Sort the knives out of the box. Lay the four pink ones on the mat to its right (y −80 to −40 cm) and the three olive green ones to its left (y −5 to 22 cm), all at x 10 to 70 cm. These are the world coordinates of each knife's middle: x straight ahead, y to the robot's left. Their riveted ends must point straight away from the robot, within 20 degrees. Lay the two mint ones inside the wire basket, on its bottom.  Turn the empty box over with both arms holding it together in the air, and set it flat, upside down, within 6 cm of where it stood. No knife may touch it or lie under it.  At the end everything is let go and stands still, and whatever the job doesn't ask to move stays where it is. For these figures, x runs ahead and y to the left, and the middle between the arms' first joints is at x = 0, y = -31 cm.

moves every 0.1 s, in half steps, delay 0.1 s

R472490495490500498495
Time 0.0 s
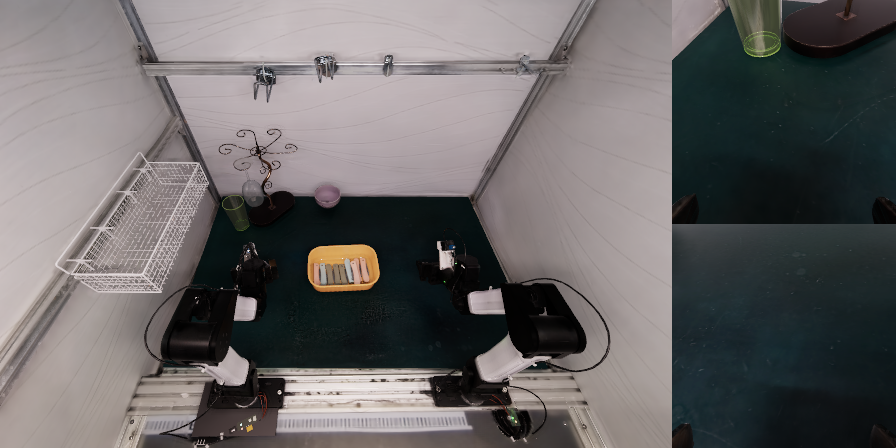C550 R584704376479550584598510518095 L429702373472545585595504530095

R445480491479500494495
R421466491472500492492
R423458493471504491492
R435472485464510489492
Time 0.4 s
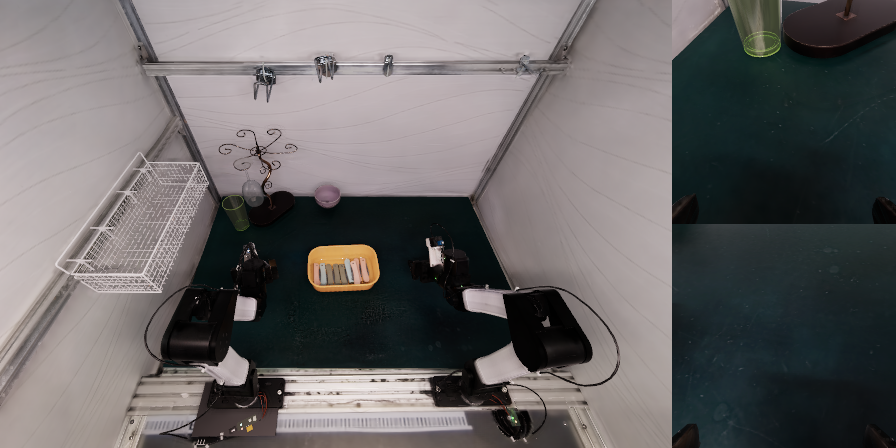C550 R574701375477555580597510522088 L429702373472545585595504530095

R441490474457512487492
R440496470456512485492
R438494471457512487492
R441500471457512484492
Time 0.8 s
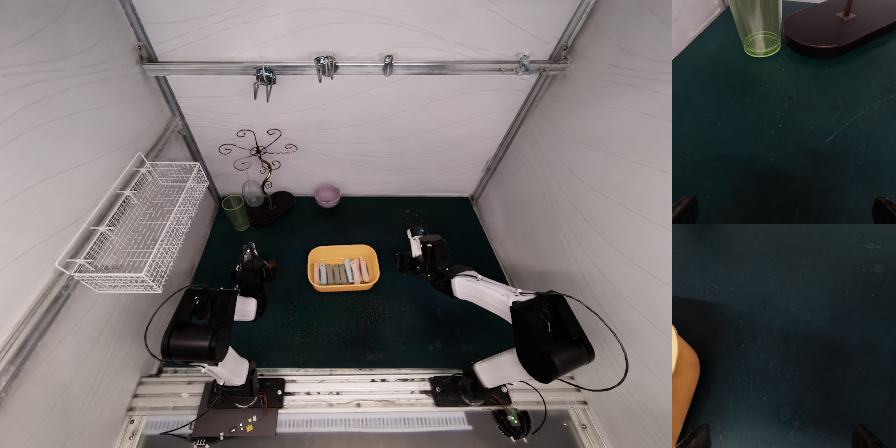C550 R558694375478568570597508522074 L429702373472545585595504530095

R441510468454512484492
R440514467456512482492
R443512467459512483492
R443514467459512483492
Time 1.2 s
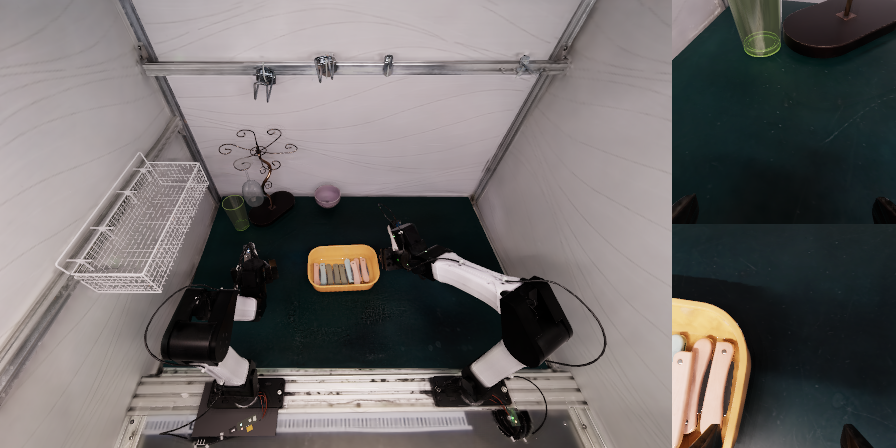C550 R546692373482579558598507520064 L429702373472545585595504530095

R444516469459510483492
R448516470462510483492
R472516471470508483492
R480514470474508485492
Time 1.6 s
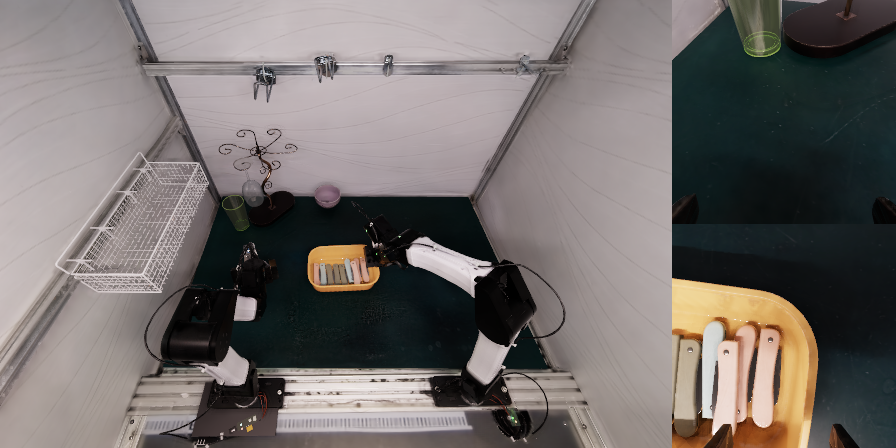C550 R532693372487589544598505518052 L429702373472545585595504530095

R485512473476508487492
R479508481480506488494
R479508481481504490500
R485508479484504490500
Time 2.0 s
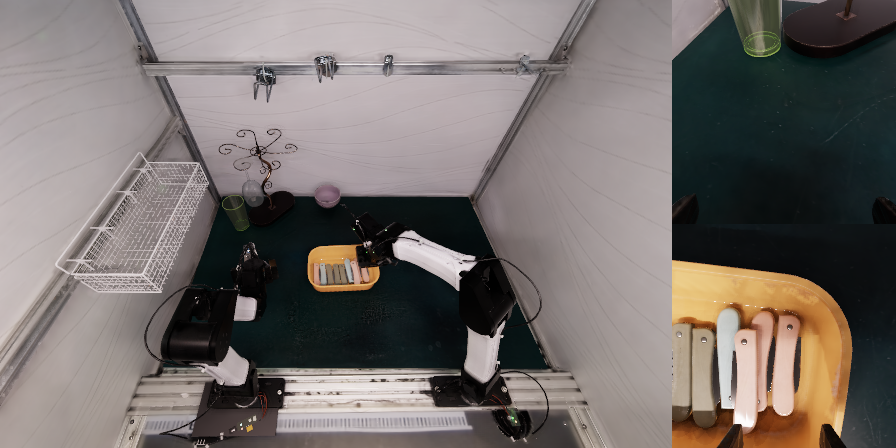C550 R527694370491593535599503516042 L429702373472545585595504530095

R489508481485502492500
R490508482485502492500
R489506483486502493500
R487506485486502493500
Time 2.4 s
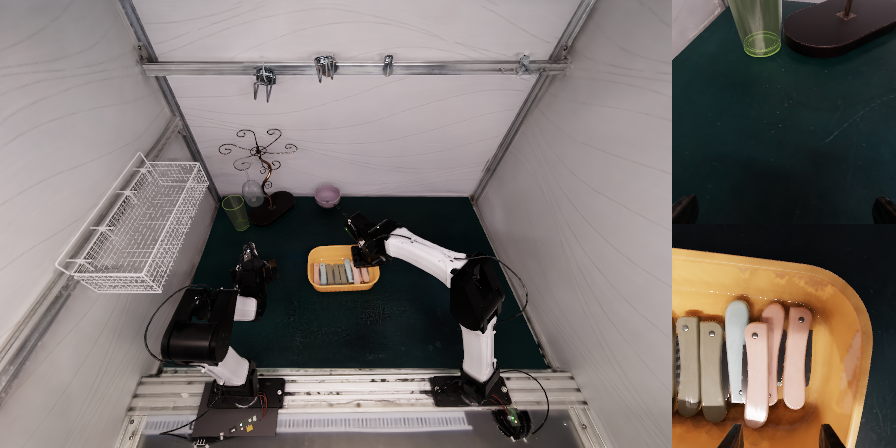C550 R523695369495595530599501515041 L429702373472545585595504530095

R489506483488502495500
R493506485489502496500
R498506486492502497500
R501504486492500497500
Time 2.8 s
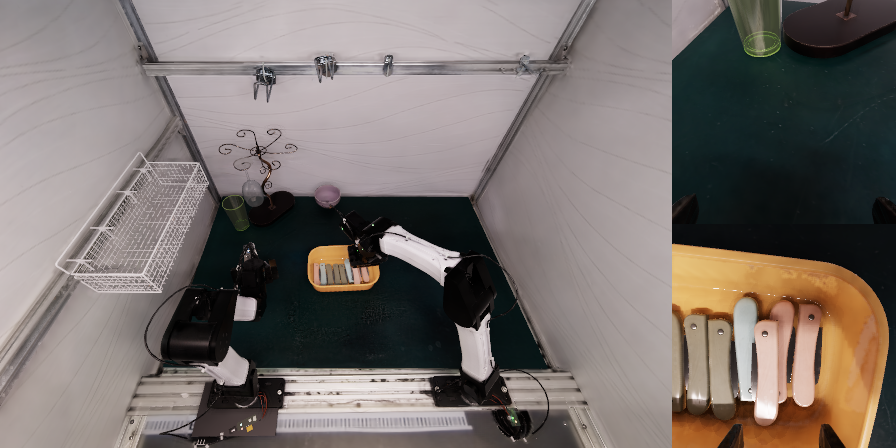C550 R521695368496596527599500515041 L429702373472545585595504530095

R501504489495500497500
R499504490495500497500
R499504490
R499504493
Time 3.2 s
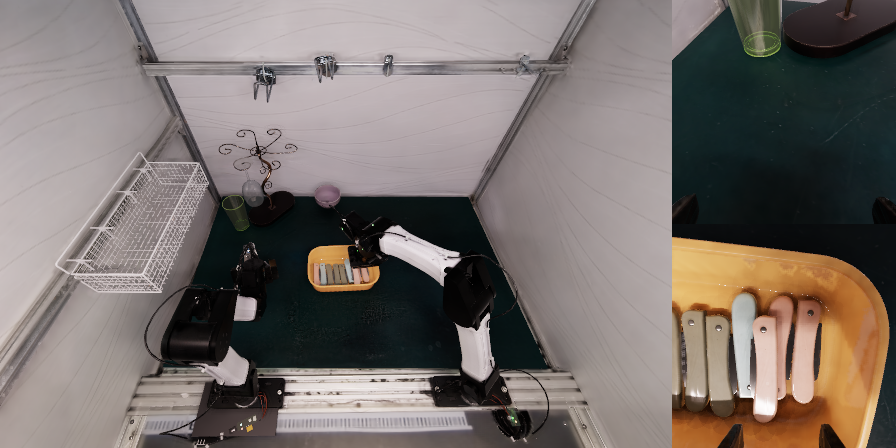C550 R522695368496597526599500515041 L429702373472545585595504530095

R500502494
hold
hold
hold
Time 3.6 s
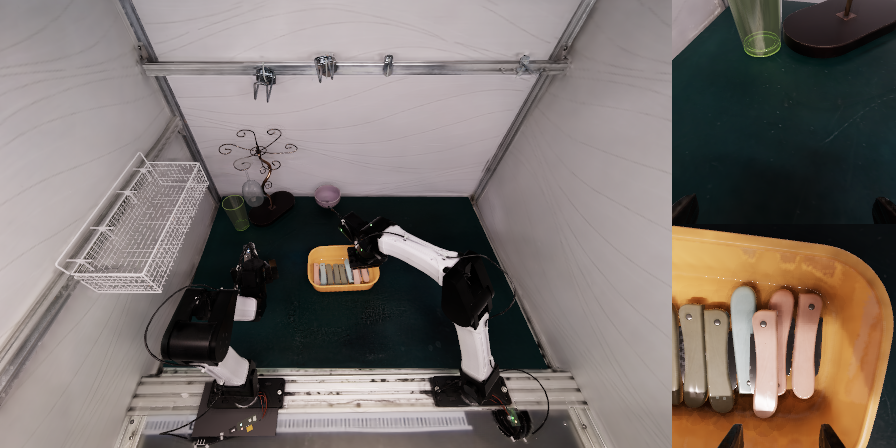C550 R522695367497597524599499515041 L429702373472545585595504530095

hold
hold
R483522511500502500500
R466546521
R466548521500504500500
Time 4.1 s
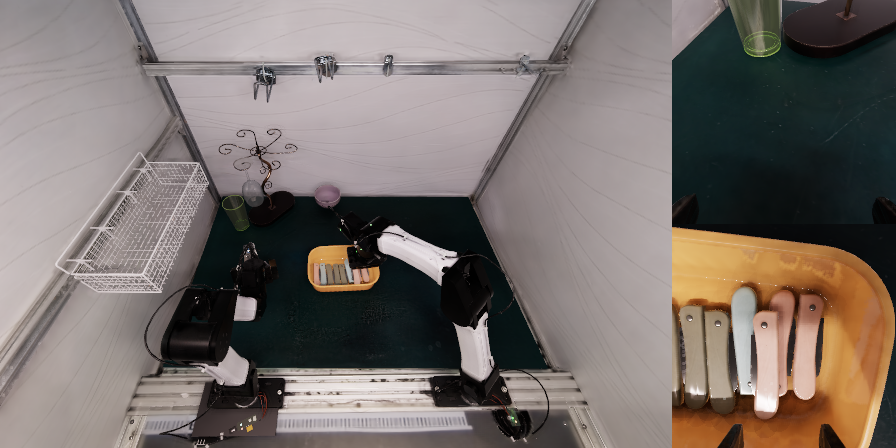C550 R521696367497597524599499514041 L429702373472545585595504530095

R478564514
R492566509
R498550510505502503500
R500550506
